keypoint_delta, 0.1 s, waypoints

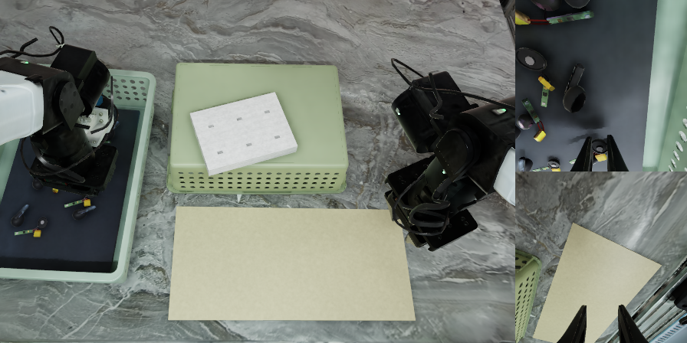R 235 595 213, -1 100 -1, 44 0 -90, 30. L -217 676 292, -1 100 -4, 98 0 -18, 13. Camera 712, 5 90 44, 100 -6 0

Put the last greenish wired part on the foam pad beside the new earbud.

R500501500502499496499499505 L496508503497499508508500504
